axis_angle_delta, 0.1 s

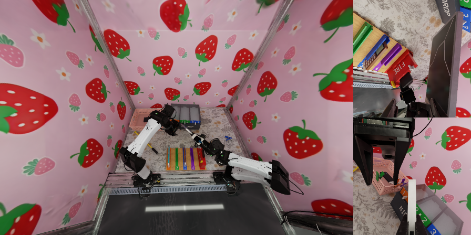R 235 -30 278, 75 66 2, 57 -66 49, 9. L 256 64 272, 6 -55 -83, 69 -58 43, 42. Camera -119 87 893, 63 -2 -77, -3 -100 0

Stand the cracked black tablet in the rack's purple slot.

right position: -1.9 1.8 -0.7; rotation: -0.25 0.13 0.96 7.3; gripper: 0.0
left position: 1.2 -0.5 0.9; rotation: -0.49 -0.86 0.14 4.3; gripper: 4.2
